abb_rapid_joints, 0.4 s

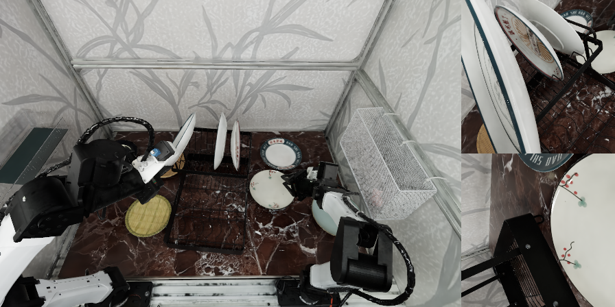R joints -12 83 42 -7 -41 58, 363 -269 130, 63 53 -56, -48 -30 -82, 28. L joints -48 65 98 -64 -11 19, 212 108 429, 70 -50 -51, -71 -60 -37, 5. Camera -114 -41 887, 63 -2 -78, -1 -100 1
T_ROB_R: MoveAbsJ [-12.0,83.1,42.4,-7.5,-40.8,58.1], vmax, fine, tool0;
T_ROB_R: g_MoveTo 28.3;
T_ROB_L: MoveAbsJ [-48.2,65.2,98.0,-64.5,-10.7,18.5], vmax, fine, tool0;
T_ROB_L: g_MoveTo 5.1;

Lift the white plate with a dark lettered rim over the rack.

T_ROB_R: MoveAbsJ [-15.5,95.1,44.8,5.9,-33.6,63.4], vmax, fine, tool0;
T_ROB_R: g_MoveTo 28.8;
T_ROB_L: MoveAbsJ [-37.7,76.5,106.3,-57.8,2.7,2.6], vmax, fine, tool0;
T_ROB_L: g_MoveTo 0.0;
